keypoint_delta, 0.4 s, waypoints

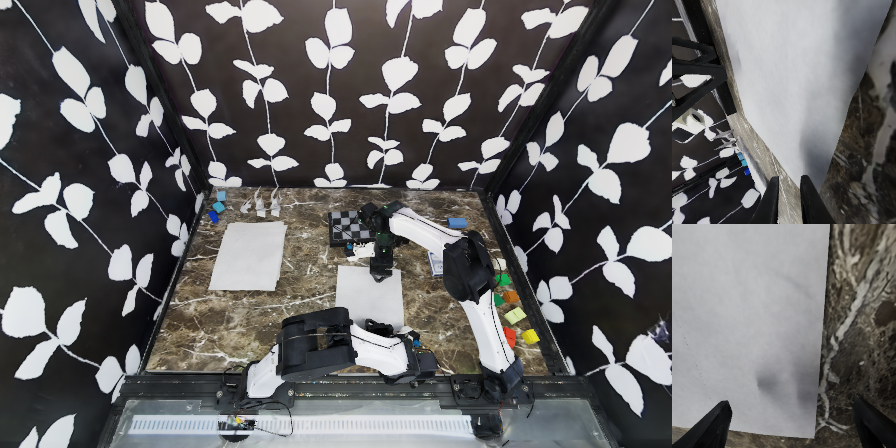R 152 849 485, -2 99 -12, 11 12 99, 87. L 108 841 299, -19 57 80, -5 81 -59, 16. Camera 885, 1 79 62, 100 -2 0

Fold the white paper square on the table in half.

R503520500499494488503504495 L442500540541496507541514494
